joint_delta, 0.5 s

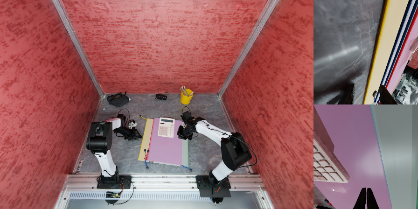R joints 26 96 62 -45 -16 51, 274 -122 60, 5 31 -95, -39 -87 -30, 0. L joints 0 109 58 -46 46 1, 283 180 25, -9 -71 -69, 5 -70 71, 34. Camera -110 50 921, 62 -1 -78, 0 -100 1

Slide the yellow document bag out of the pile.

R555561576418627585500 L531592525461624671501
